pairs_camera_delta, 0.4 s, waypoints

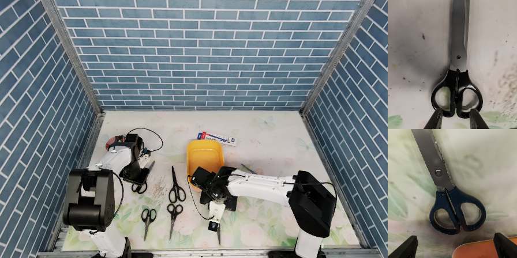R 96 291 859, 6 51 86, -97 -18 17, 81. L -232 224 907, -1 63 78, 95 25 -19, 29. Camera 887, 2 -64 -77

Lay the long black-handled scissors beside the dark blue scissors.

R: position x=-2 y=-10 z=-10 rotation rx=+0.7 ry=-0.8 rz=+0.8 grip=-1 | L: position x=-2 y=+20 z=+16 rotation rx=-1.7 ry=-0.9 rz=-0.1 grip=-2
